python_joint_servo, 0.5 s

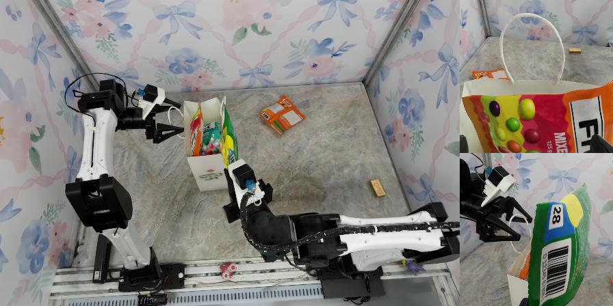R joints 90 79 82 -17 65 12, 154 45 418, 91 41 -11, 41 -91 2, 12. L joints 6 109 110 -84 75 82, 379 184 325, 13 -96 -26, -99 -14 1, 83. Camera -103 46 970, 49 0 -87, -5 -100 -2
right.servo_j([1.570, 1.373, 1.424, -0.305, 1.136, 0.210])
right.gripper.move(0.012)
left.servo_j([0.107, 1.894, 1.925, -1.474, 1.315, 1.433])
left.gripper.move(0.083)

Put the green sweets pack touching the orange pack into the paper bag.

right.servo_j([1.575, 1.419, 1.445, -0.263, 1.109, 0.193])
right.gripper.move(0.008)
left.gripper.move(0.081)
